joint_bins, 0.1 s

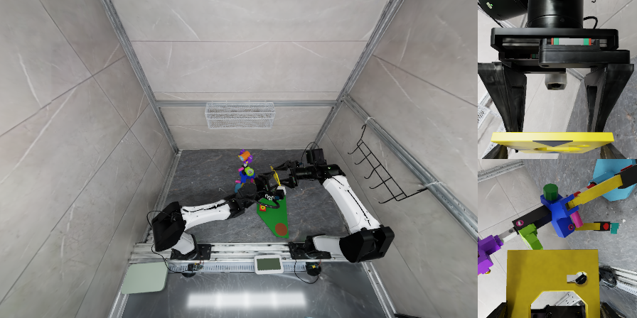R joints 7 76 75 -54 -53 63, 284 -135 305, 24 84 -49, -48 -34 -81, 71. L joints -62 87 55 30 -10 55, 253 -110 313, 61 -79 -4, -48 -34 -81, 71. Camera -122 65 910, 65 -1 -76, -1 -100 0

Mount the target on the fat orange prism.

128 128 128 128 128 128 99 128 128 128 128 128 128 80
